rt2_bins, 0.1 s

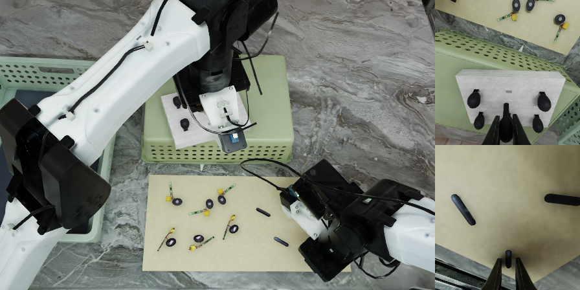R 128 -213 17, -1 -1 -100, 58 -81 0, 16. L 346 -20 150, 6 -4 -100, -29 95 -6, 14. Camera 4 9 712, 43 -6 -90, -3 -100 6

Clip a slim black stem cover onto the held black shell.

0 128 128 128 128 128 128 211 128 128 128 128 128 128 255
